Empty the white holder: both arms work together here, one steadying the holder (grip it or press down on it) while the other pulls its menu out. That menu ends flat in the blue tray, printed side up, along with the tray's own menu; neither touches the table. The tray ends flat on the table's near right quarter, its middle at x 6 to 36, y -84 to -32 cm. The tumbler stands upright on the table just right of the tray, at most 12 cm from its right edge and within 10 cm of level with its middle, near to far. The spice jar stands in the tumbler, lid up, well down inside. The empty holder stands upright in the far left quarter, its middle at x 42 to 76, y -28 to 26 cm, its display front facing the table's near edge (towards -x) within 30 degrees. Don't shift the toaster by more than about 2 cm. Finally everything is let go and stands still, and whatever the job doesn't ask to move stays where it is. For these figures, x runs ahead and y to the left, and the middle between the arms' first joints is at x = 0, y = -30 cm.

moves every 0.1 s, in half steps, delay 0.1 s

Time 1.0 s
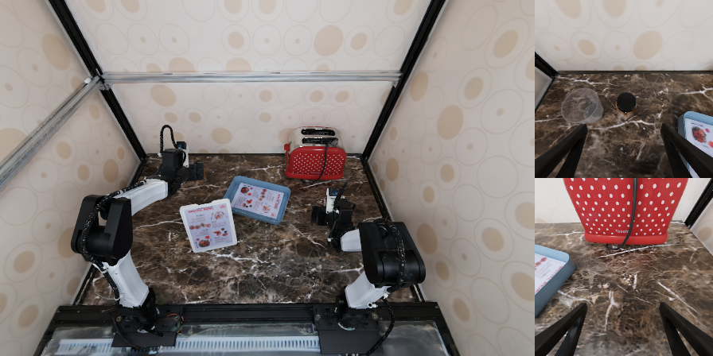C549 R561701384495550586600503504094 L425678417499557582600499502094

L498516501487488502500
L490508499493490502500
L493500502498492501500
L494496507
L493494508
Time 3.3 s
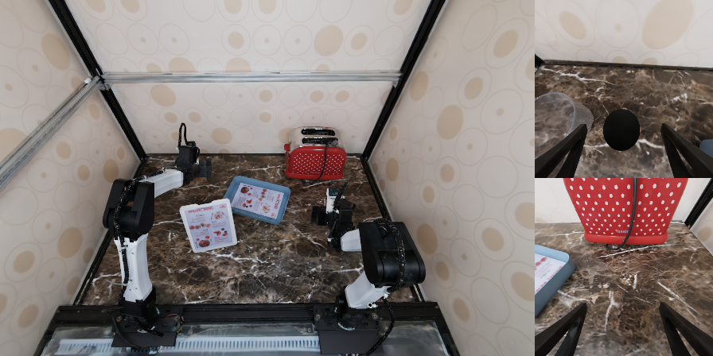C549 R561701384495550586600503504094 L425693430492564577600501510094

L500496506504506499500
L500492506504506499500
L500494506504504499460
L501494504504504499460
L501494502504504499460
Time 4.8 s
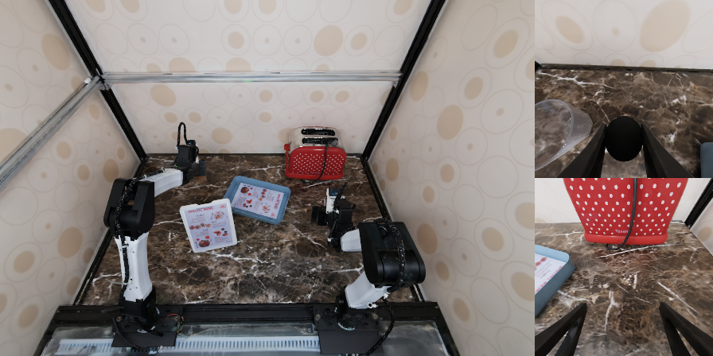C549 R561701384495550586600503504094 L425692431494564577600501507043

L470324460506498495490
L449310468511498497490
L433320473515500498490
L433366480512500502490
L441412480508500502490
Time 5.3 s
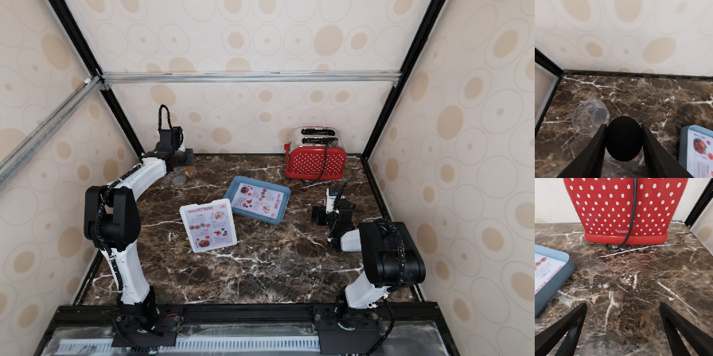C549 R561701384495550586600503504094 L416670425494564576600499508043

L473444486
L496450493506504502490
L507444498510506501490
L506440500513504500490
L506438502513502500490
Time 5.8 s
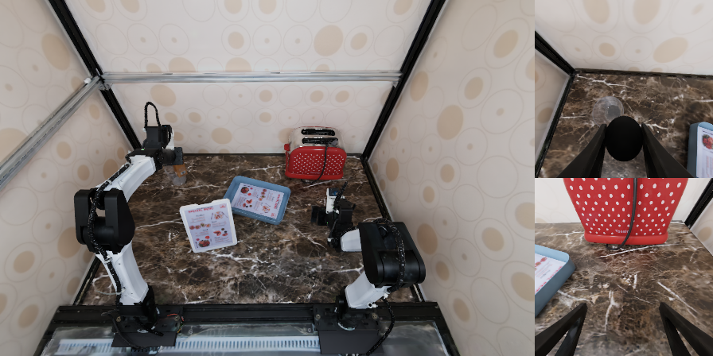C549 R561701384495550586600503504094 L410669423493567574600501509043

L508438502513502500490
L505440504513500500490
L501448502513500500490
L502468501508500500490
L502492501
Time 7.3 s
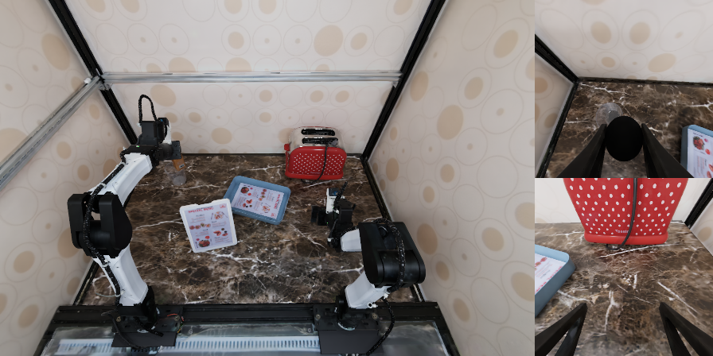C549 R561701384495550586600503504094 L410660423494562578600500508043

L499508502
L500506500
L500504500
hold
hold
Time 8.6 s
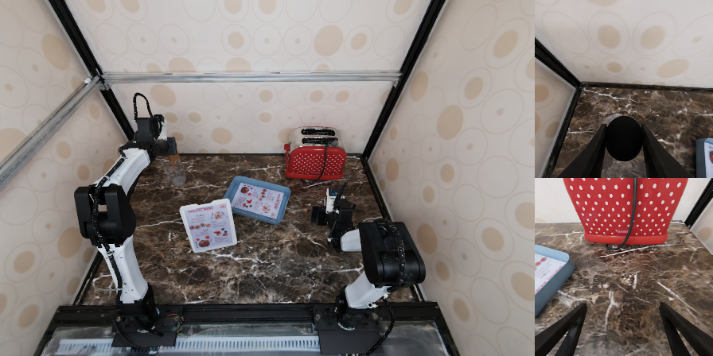C549 R561701384495550586600503504094 L401662432492561579600501509043

L493500502497504497490
L500526494497504497490
L502550494
L502584494
L500604494
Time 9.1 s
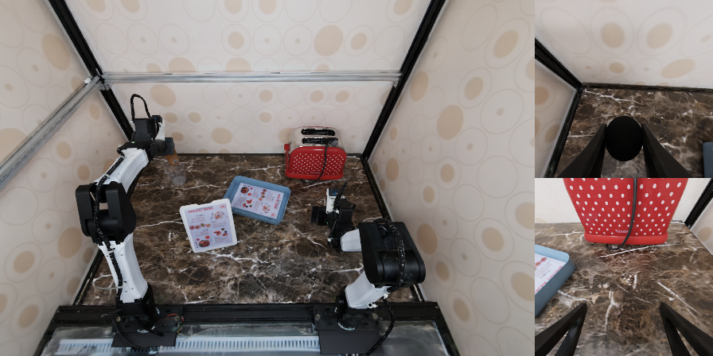C549 R561701384495550586600503504094 L400666433493562578600501508043

L499602498
L498594506
L498572508
L498554508
L498538506
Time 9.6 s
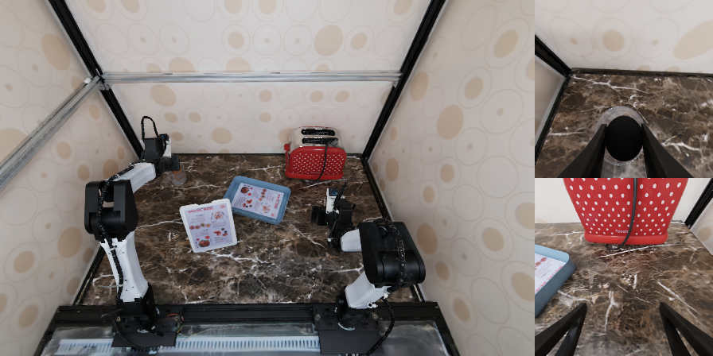C549 R561701384495550586600503504094 L400686432494564576600501508043

L498532506
L499526502
L498520499
L499516496
L499512496
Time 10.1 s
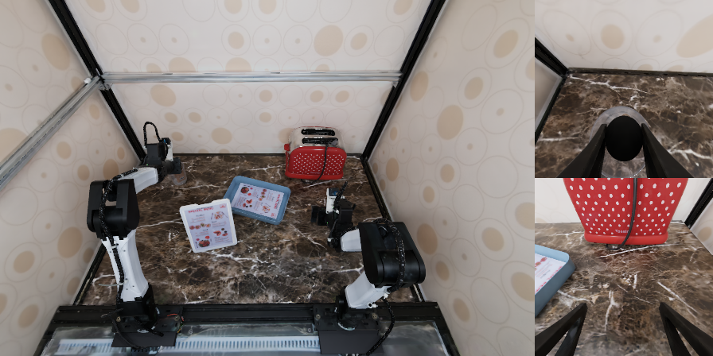C549 R561701384495550586600503504094 L400690433494562578600501508043

L499512496498500499517
L500512494496500499517
L500494487496500499516
L501482475494500498500
L496480451494510498511
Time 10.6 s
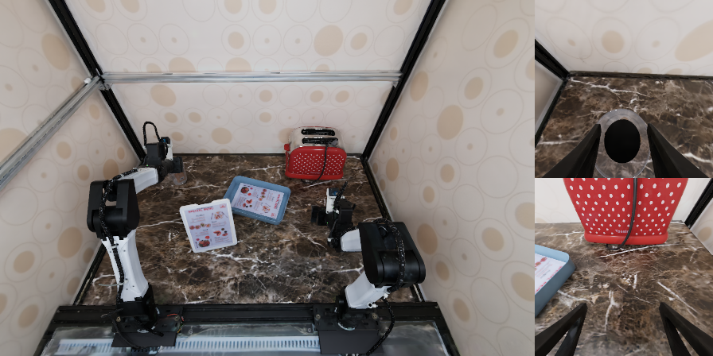C549 R561701384495550586600503504094 L400689434494560580600501508059

L493476427496518499511
L485486406501532498523
L478496401509540498517
L485502418511540499517
L498504437510538501508
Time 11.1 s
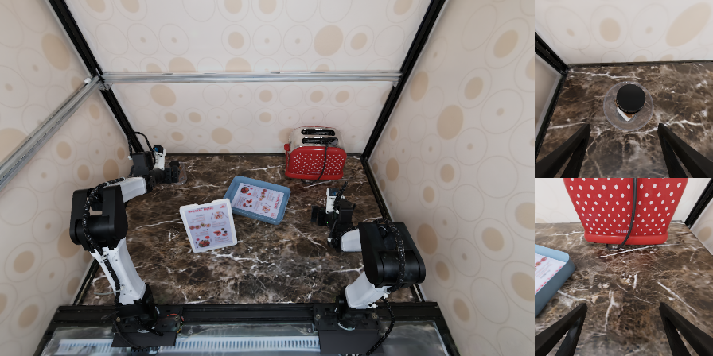C549 R561701384495550586600503504094 L396691419504561579600499495087

L514490469508528500505
L517478484508520500500
L517474493506512500500
L511478491502508499500
L510484488
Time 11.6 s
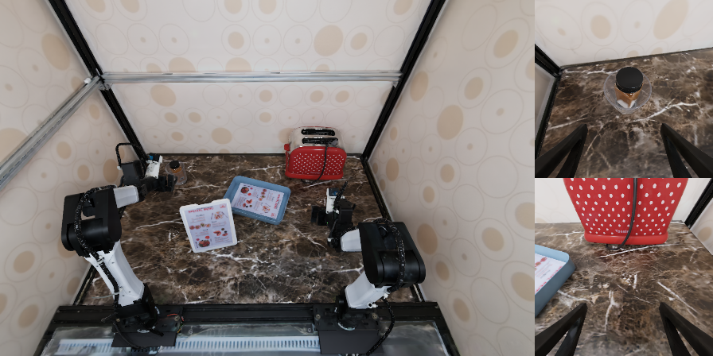C549 R561701384495550586600503504094 L395692414514557581599500483093

L508488488
L508492488
L503500489
L503510490
L502512492
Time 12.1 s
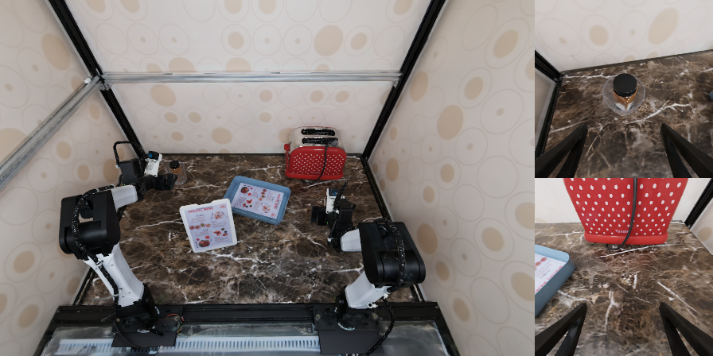C549 R561701384495550586600503504094 L396689414516556581598500481093

L501508496
L498504499
hold
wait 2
R516488501500500506500 L502512520
R535476502498502512500 L505524537
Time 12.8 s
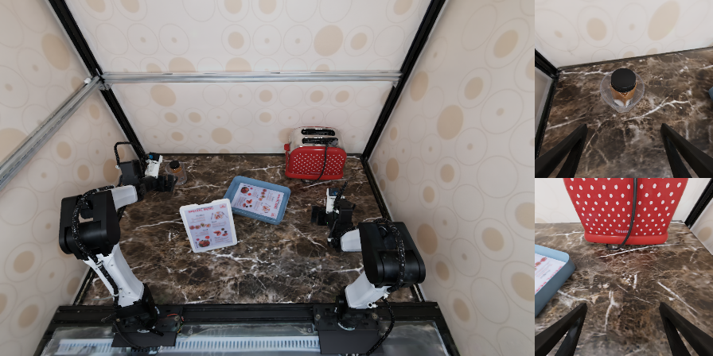C549 R561701384495551586600503504094 L396690413516558580598499481093

R565452505497504524500 L506536556
R583426510498502535500 L505544573
R588414514500500542500 L506542571
R579422509496496547500 L501532565504494501500
R546448499492490541500 L499526560506494502500
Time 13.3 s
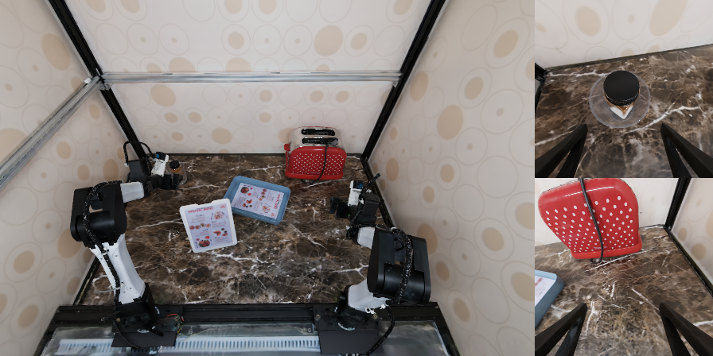C549 R580690386496549587598517495094 L398697421518559579598498479093

R524464497491488537500 L499526558506494502500
R498484493492488527500 L500528556504494501500
R485494495494488519500 L500530554502494501500
R482498497497492511500 L499524539502494501500
R489494501500494508500 L496516526502494501500
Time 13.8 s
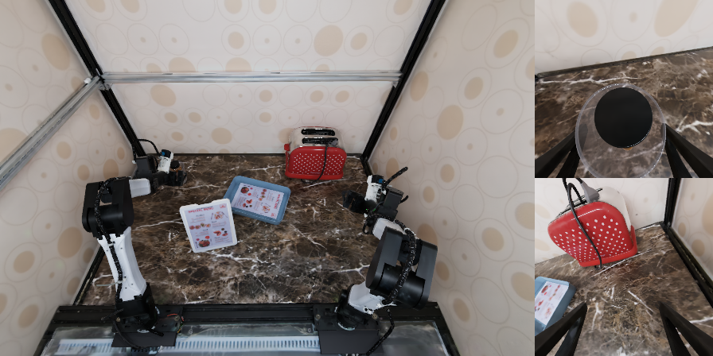C549 R586685386486551585594533496094 L399701429518558580598499479093

R493492504501496504500 L493512517502494501500
R494490505 L493510515502494501500
R496490505 L493510515
R498492506 L493510515
R499496504 L496510513500496500460
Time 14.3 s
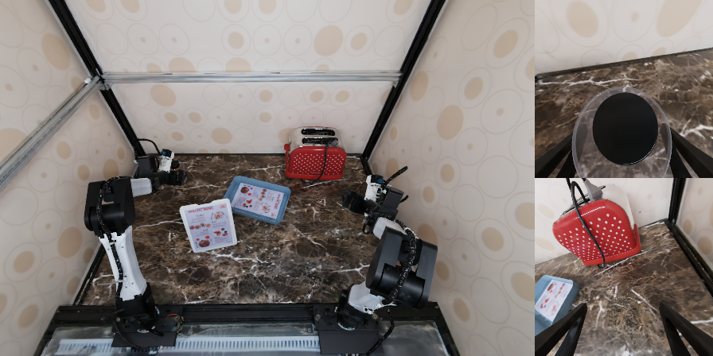C549 R585684386483551585594535498094 L399702431517557580598499480093

R500500500 L498506508500498500460
L499502504500498500460
L499502502500500500460
L499480502500500500460
L500458500
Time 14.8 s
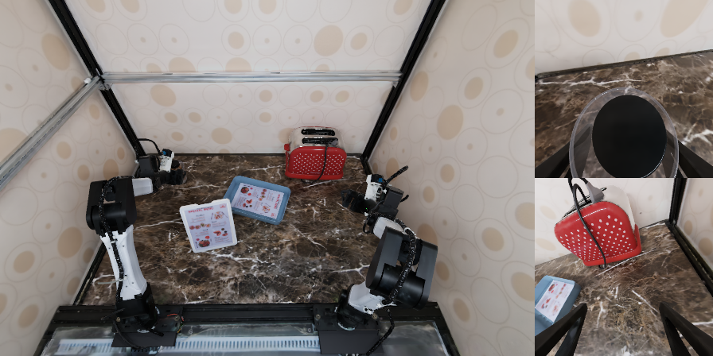C549 R585684386483550585594535498094 L399703432516557580598499481079

L525438493499504502490
L548420485501508502490
L595408470501516502490
L631394460505524504490
L651388456508526502490
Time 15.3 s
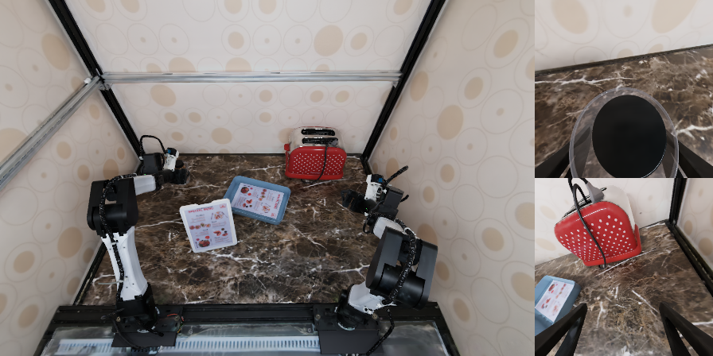C549 R585684386483550585594535498094 L407700429518562576598499478079

L653386456510528503490
L644392460510524503490
L636398457508522502490
L634402457506522502490
L635398459506522500490
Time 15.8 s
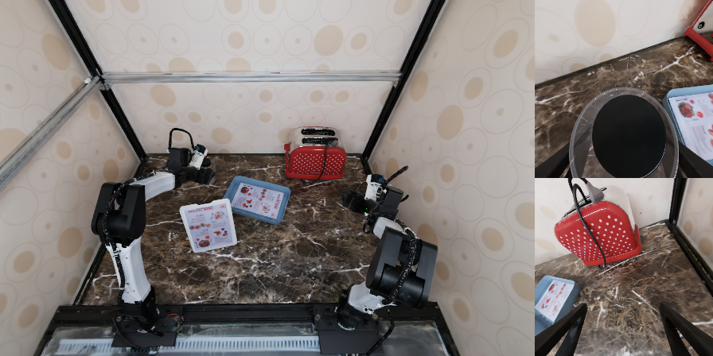C549 R585684386483550585594535498094 L440690421531565570591501459079

L639390462511522499490
L639382462514520496490
L639384456514520494490
L638388452512518493490
L635396447511516491490
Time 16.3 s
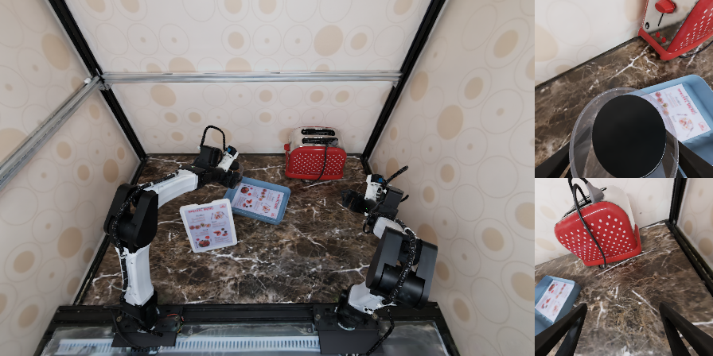C549 R585684386483550585594535498094 L470685412541568561583501444079

L634404442511514491490
L632418435510514488490
L628434430510512488490
L624450427508510488490
L621460424508508488490
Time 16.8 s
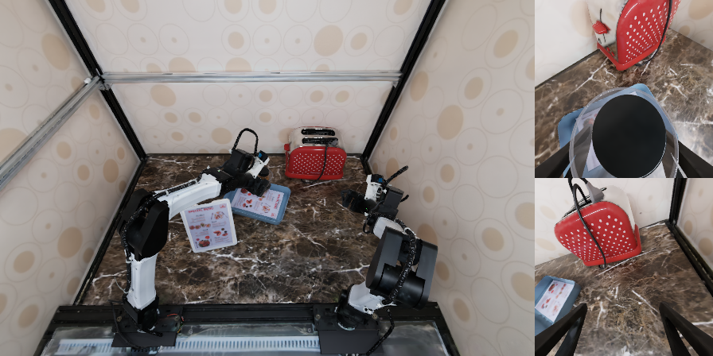C549 R585684386483550585594535498094 L500678397550567555574500433079

L621470424510506488490
L619480423510504486490
L617488425513502485490
L617490425513502483490
L612492425514500481490
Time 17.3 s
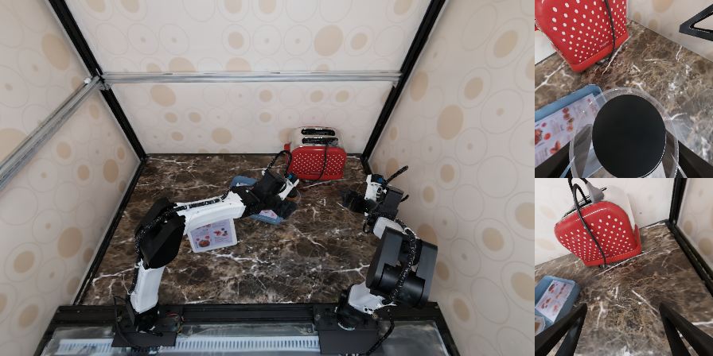C549 R585684386483550585594535498094 L525683375555567549567499426079

L610498425514500481490
L610500425514498481490
L614498426516498482490
L612490434517498480490
L608484439517498480490
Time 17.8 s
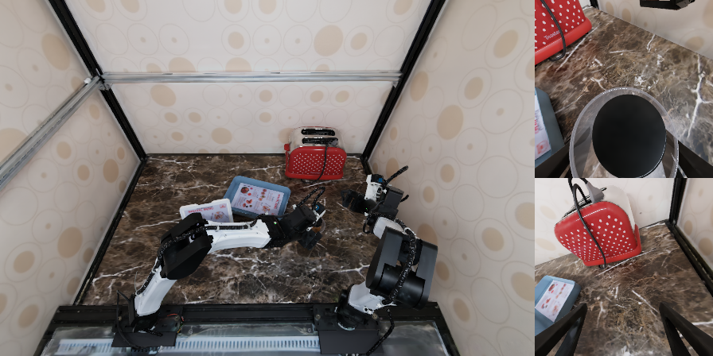C549 R585684386483550585594535498094 L546695354558567547562501422079

L585472461515496479490
L565464478512494481490
L537454501512492483490
L521446519510490482490
L513442527509490484490
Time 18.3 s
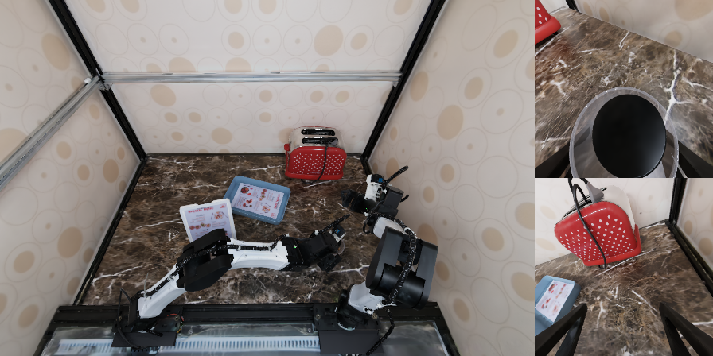C549 R585684386483550585594535498094 L560701341561564546559502419079

L513442527509492484490
L511444524509494484490
L510448522508494486490
L509454519506496487490
L507458517505496489490
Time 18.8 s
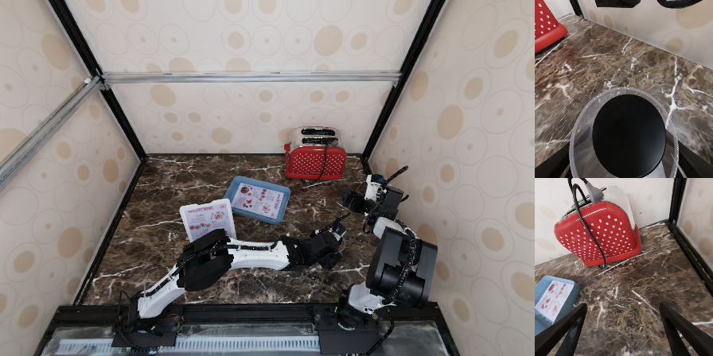C549 R585684386483550585594535498094 L561699342562561549561502421079

L505466512503498490490
L503474505502500494490
L501480498
L501484496
L501484496
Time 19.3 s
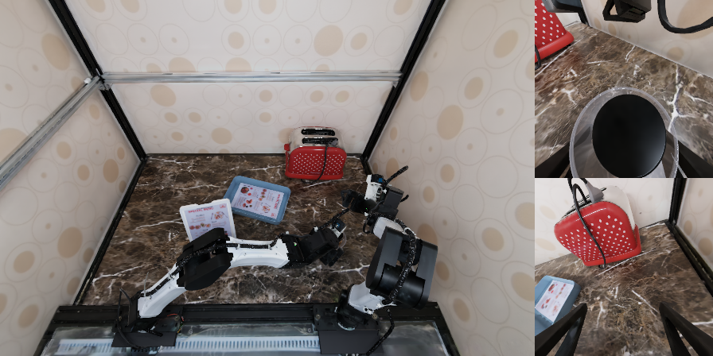C549 R585684386483550585594535498094 L561697345563559551563502422079

L501484496
L501484496
L501486496
L501492496
L499500496
L499506496
L499508496
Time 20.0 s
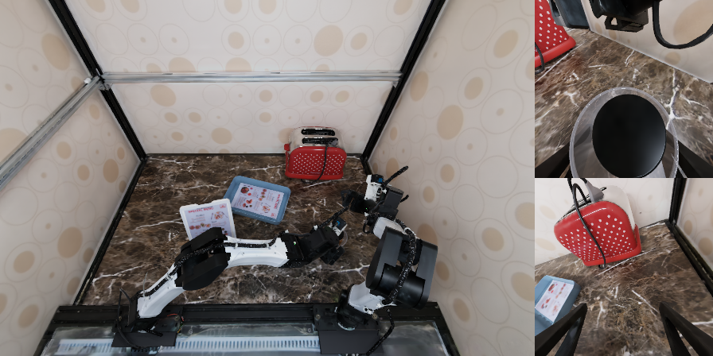C549 R585684386483550585594535498094 L561694345564557552562501422079

L499508496
L499508496
L499508498
L499508498
L498508499
L498506499
L498506499
L498520499
L500534500
L500546500
L500558500
L498570499
L498576499
L498572501
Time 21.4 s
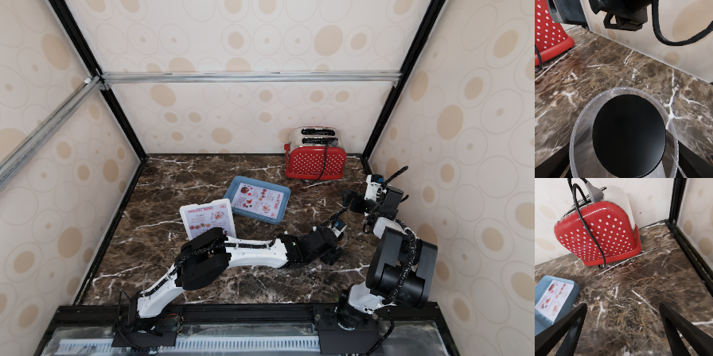C549 R585684386483550585594535498094 L562695344565556551562500422079

L498570501
L496566501498500506490
L496562499498500506490
L496562499498500508516
L496560499498500508516
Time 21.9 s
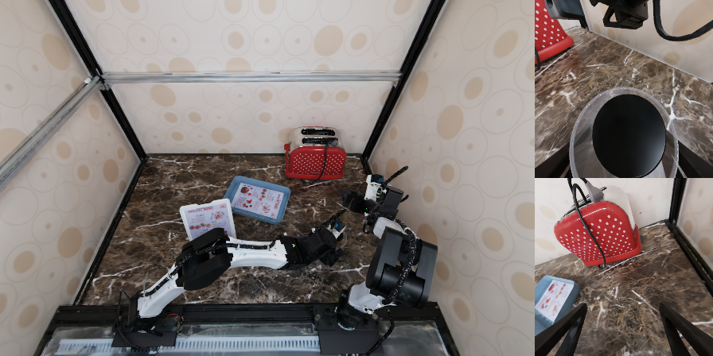C549 R585684386483550585594535498094 L562696344566555552562499422079

L479544485498500508515
L459530471497500511500
L434502455496498513500
L426448446500498508500
L414384445495492494500
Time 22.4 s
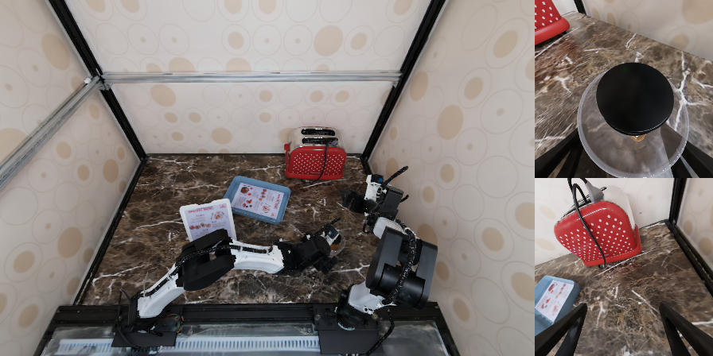C549 R585684386483550585594535498094 L556705341563559551562501422093

L402358450491484489500
L375384473476468484500
L356424494461454484500
L342464505446446484500
L339480506439444486500
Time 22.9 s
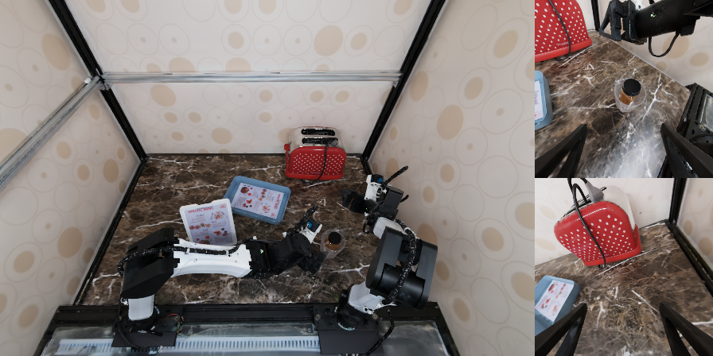C549 R585684386483550585594535498094 L539678333566553553569483430093

L335480513434444484500
L337476507432446482500
L337478499429450481500
L339484493426452482500
L337492493424454483500
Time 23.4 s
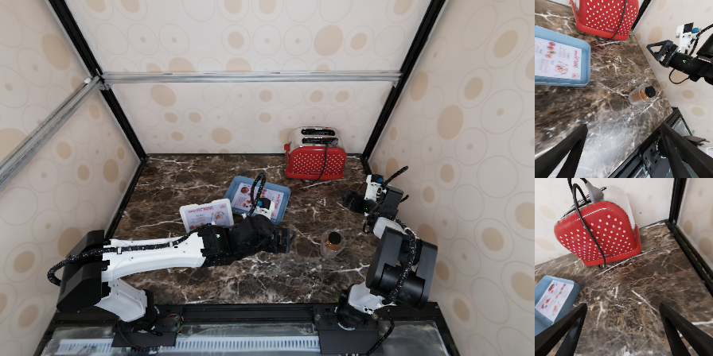C549 R585684386483550585594535498094 L511666338560559554579449467093

L335498492422456487500
L334506490420458488500
L337508486418460488500
L339508485417462485500
L346500485418462481500
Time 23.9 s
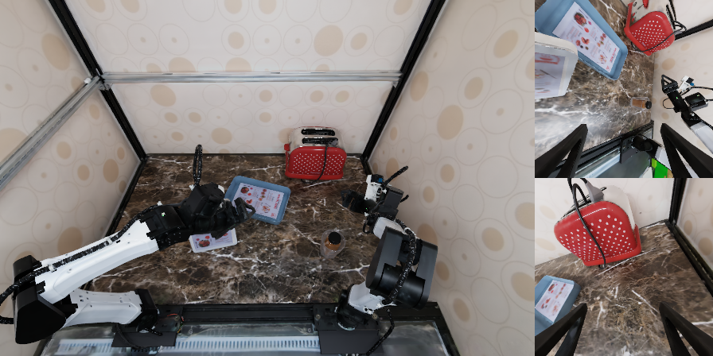C549 R585684386483550585594535498094 L481658346556567549570430516093

L354494485421464478500
L362494481422466474500
L373504476421466470500
L384512475420468468500
R475504499496502501500 L399526474419470463500
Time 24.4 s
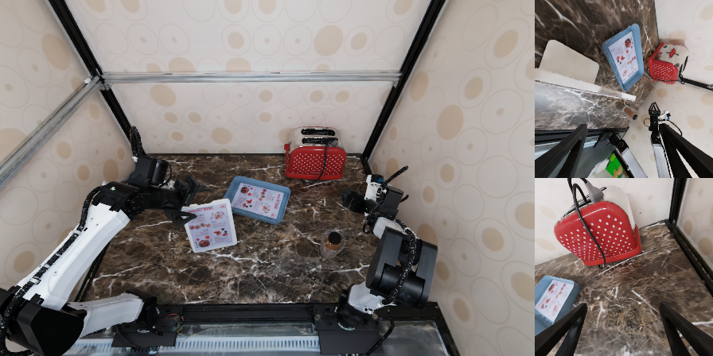C549 R585684386483550585594535498094 L449653355553574542543434562093

R451508498490504499500 L412528472422470460500
R407514495480508496500 L429534466423470456500
R375512492475512494500 L442538464426470455500
R360514487471518493500 L460548459427470453500
R365524482465526492500 L473556456425470452500
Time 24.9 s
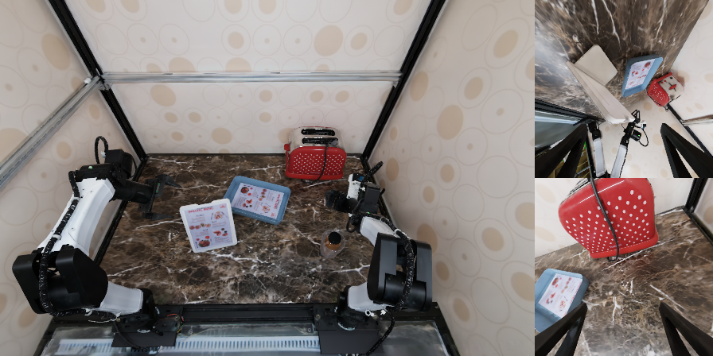C549 R567687386482558580594533497094 L427661360559576528510459591093

R374528483463532491500 L493570446423470450500
R380520491464536487500 L507588435418468448500
R387522493466536488500 L524596426415470449500
R393524489466536488500 L532594428418472452500
R425522486470534489500 L533568439432476461500
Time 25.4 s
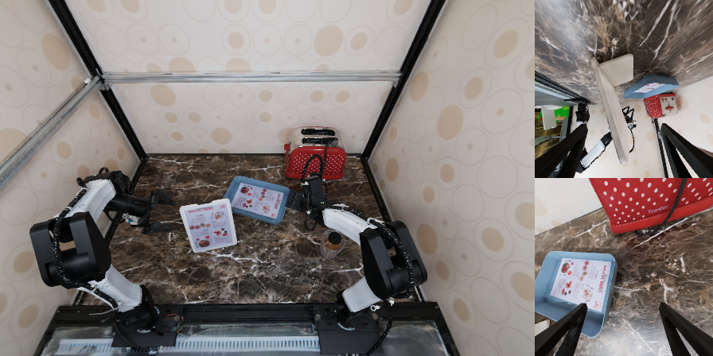C549 R532692384489574566596526487094 L422680355572569512487496599093

R452514487476530489500 L528548448443480466500
R489508488484524491500 L522514463459484475500
R511502491492518491500 L520496468468488480500
R519498493496512493500 L520486468472492481500
R516494496498508493500 L519484466472494483500
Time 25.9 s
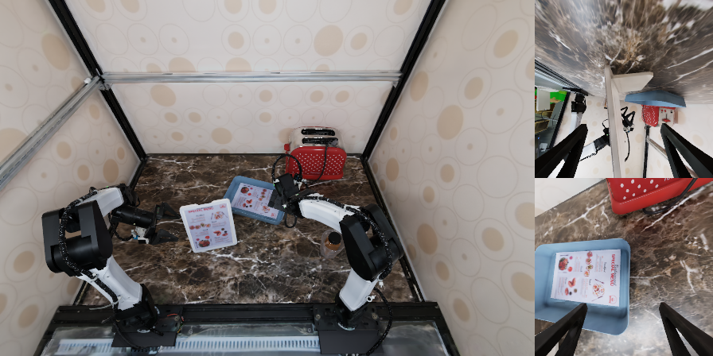C549 R521695383498582558594521474094 L424690352577563507480515597093

R513494500497506495500 L519484464472494483500
R511492499499506496500 L519484464472494483500
R508492502 L517484463474494484500
R503492503 L515486465475496486500
R501494502 L513488471478498489500
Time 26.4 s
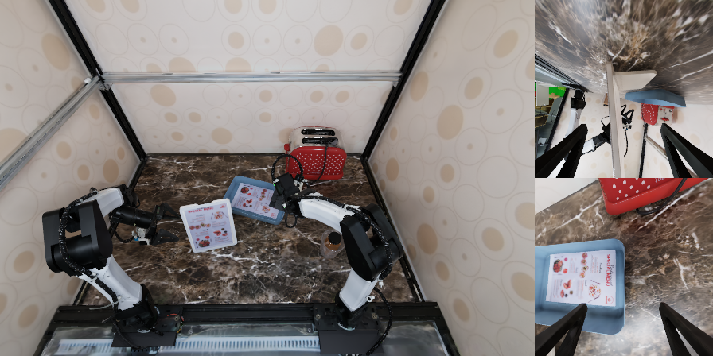C549 R523695382501582557594519471094 L425689351579560506478519596093

R499496502 L509490476483500493500
L508492481489500497500
L504494487492500498500
L502496492
L501498496
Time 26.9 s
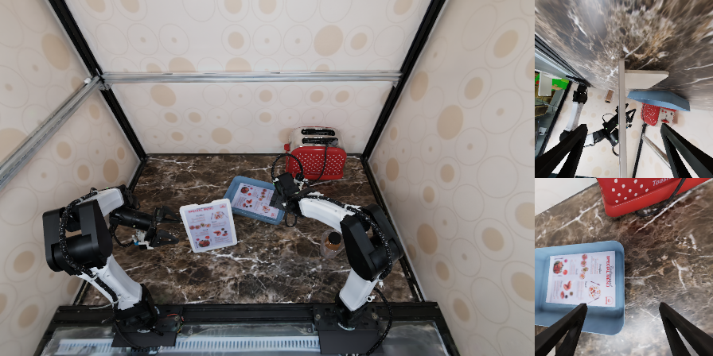C549 R523694383502582557594518470094 L426688348582558502478527594093

hold
hold
hold
L510498503504498495490
L520498504506496487490
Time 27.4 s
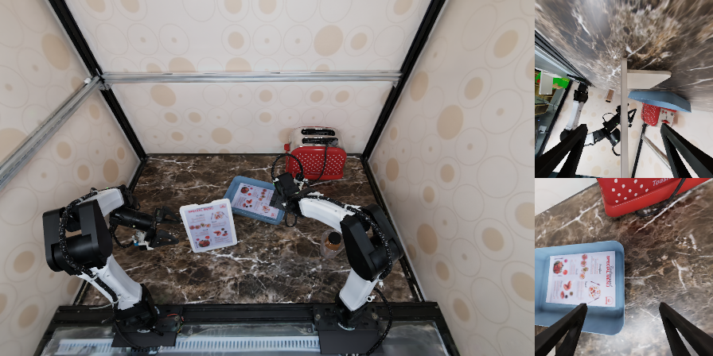C549 R523694383502582557594518470094 L426688348582557502478529593091

L535500508508492480481
L543502517512490474486
L546504522512492481493
L547506525514496488500
L538506526514496496500
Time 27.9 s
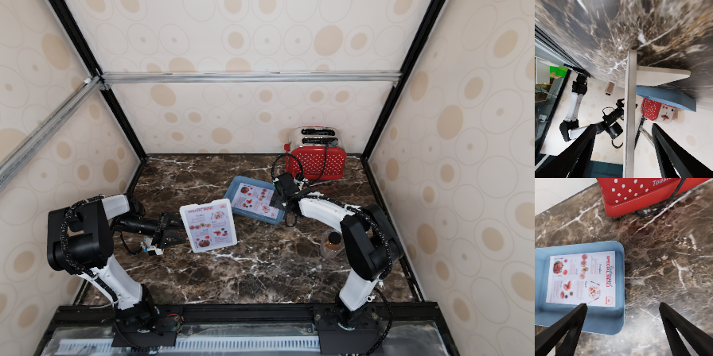C549 R523694383502582557594518470094 L433690347588547505478533592071

L530506524513496498500
L516500524513496500500
L506496521513498500500
R499518510500498500479 L503494518510498501500
R498534520500498500479 L502494513510500501500
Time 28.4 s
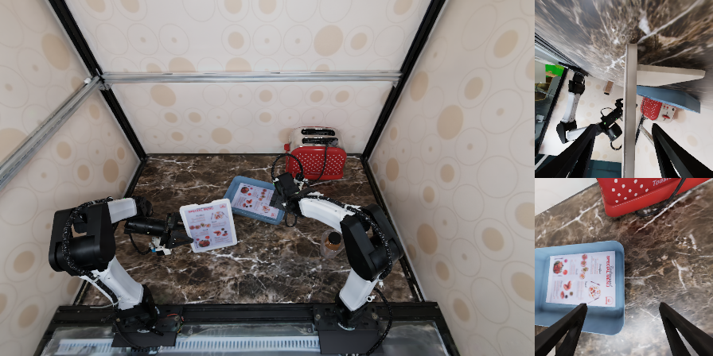C549 R523694383502582557594519470089 L437692348589545507477532592071

R498560533498498499460 L502494513510500501460
R498576541498498499471 L503492511510500501460
R499570539498498499483 L502492509508500500460
R495554538 L500494506506500500469
R493536536503494503500 L501498504502500499478
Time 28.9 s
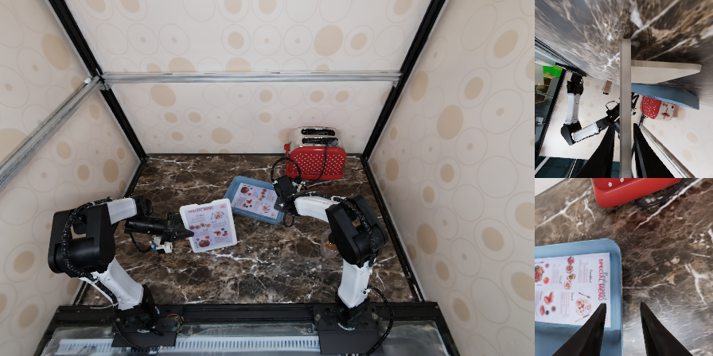C549 R523706388504583555593517469043 L438691349589546508476529593019

R493528538505494504500 L499500502502500501487
R493514529505496504500 L499500502502500501487
R492506520504496501500 L499500502502500501487
R490498512 L499478502
R491498510 L499454502
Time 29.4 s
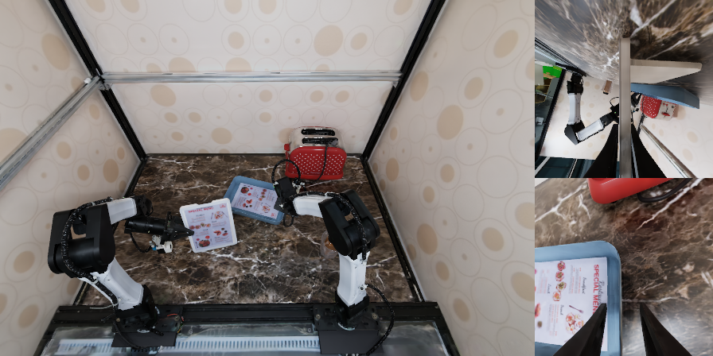C549 R523711392503583556593518469043 L438691349589545509476528593014

R494500507500496500460 L498426508506504514490
R496502505500496500460 L495400515508508528490
R495502503500496500479 L496388520511514545490
R498504499 L493392517510516557490
L488412511509516567490
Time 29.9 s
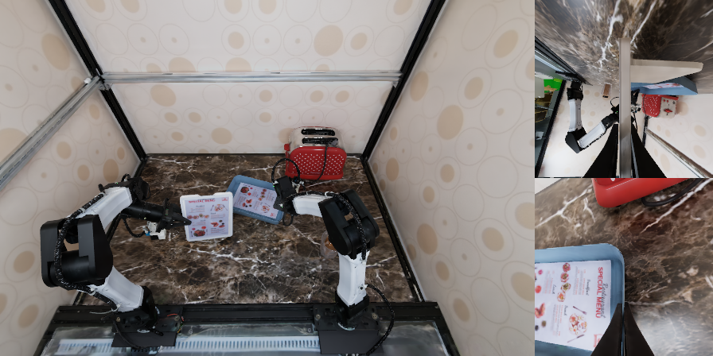C549 R523710393502582557594519470003 L437677354580560509478515596014

L481430509507514573490
R500484500 L474448509508512578490
R500466500 L469458514511512581490
R503456490498490499498 L465474519513512581490
R506450481500484500498 L461488526514512579490
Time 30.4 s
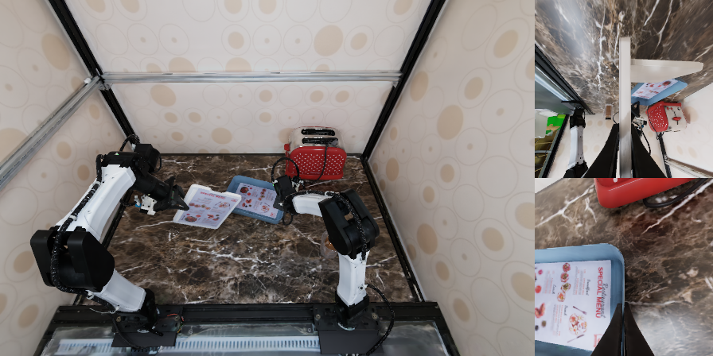C549 R522710393502582557594518471003 L437663358548587508489497599014

R513454458501466502498 L460502528511508568490
R516460440503450505498 L460506528512504556490
R516466432504438507498 L463502524511500539490
R509468434506428508498 L468496522511498526490
R500470439508426509498 L477492522510498516490
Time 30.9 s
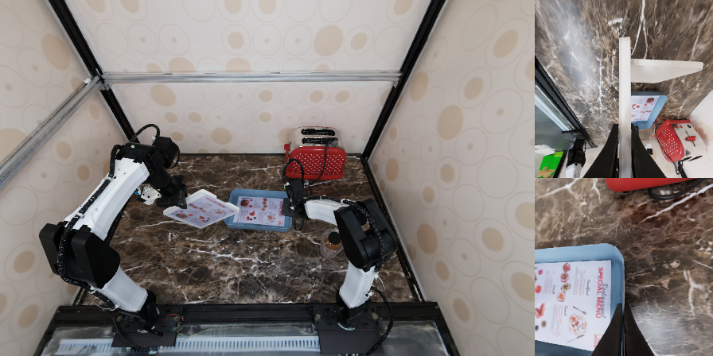C549 R528707383491585552599515493003 L435664359519598508498492600014

R493472441510426509498 L481490521509498511490
R487472452509436511498 L485490523510498509490
R484472464509448511498 L485490521510500509490
R482472478509466513498 L488492519508500509490
R480474483507480512498 L492494514507500506490
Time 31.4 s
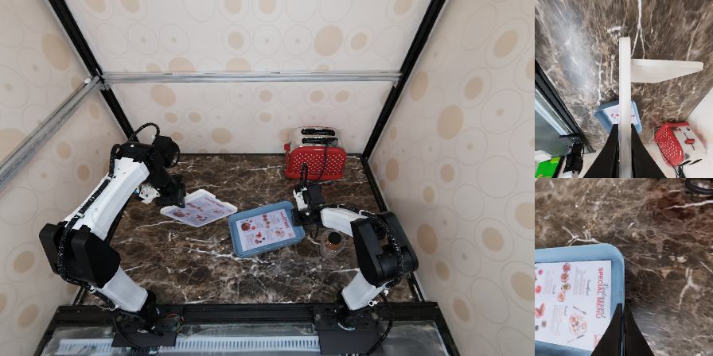C549 R531706374473585545595515529003 L433663360516598510497490599014

R483476488505488512498 L495498511
R484478491505494512498 L496500505
R486478492503496511498
R488478492503498511498
R489480495503500511498
